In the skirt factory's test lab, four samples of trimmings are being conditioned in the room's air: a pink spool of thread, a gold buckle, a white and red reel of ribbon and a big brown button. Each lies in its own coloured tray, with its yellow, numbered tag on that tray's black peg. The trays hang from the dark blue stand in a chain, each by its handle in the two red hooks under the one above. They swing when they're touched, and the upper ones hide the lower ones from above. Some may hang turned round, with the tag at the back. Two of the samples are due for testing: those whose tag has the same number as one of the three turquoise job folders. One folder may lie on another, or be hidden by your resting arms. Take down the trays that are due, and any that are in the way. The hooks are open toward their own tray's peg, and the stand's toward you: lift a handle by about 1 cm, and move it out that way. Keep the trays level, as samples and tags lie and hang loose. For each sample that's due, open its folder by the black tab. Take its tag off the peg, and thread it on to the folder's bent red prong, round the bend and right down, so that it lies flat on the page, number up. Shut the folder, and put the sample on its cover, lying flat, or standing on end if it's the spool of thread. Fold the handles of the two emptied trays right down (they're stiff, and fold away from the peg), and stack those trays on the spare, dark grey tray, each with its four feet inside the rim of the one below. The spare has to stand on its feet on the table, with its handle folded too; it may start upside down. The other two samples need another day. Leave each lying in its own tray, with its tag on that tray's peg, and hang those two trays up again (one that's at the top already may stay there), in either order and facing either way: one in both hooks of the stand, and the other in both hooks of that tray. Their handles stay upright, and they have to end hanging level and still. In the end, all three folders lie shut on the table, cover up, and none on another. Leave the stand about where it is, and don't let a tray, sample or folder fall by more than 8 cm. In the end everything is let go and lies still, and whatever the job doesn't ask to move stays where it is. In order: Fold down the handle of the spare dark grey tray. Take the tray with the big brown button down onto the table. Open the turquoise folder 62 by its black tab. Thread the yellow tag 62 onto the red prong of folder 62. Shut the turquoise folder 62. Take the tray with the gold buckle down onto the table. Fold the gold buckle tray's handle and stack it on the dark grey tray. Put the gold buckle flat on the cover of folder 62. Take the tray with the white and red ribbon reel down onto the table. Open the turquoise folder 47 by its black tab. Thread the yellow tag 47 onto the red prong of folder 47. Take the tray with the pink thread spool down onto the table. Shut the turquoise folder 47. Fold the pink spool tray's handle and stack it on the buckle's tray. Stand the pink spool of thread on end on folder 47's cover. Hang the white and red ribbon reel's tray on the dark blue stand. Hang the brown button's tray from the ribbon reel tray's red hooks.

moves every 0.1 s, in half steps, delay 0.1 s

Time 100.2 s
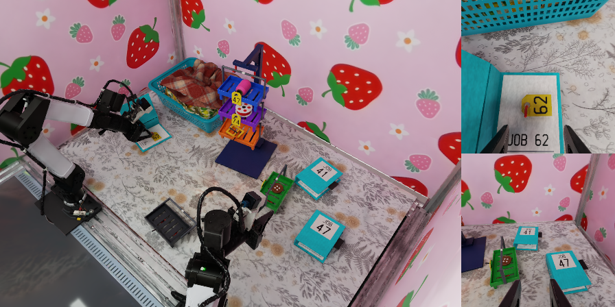C549 R519693377570516569570502429029 L418740486557572540559498420054

hold
hold
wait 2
L480456502500494500495
L464412505500488500495
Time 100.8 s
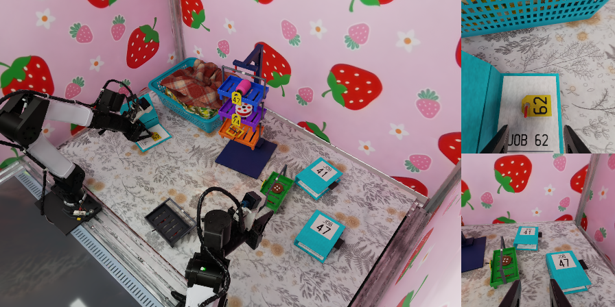C549 R519693377570516569570502429029 L418740486557572541560498420053

L448374517501482499492
L444360528501478499492
L431386534493474504492
L424412538487472506492
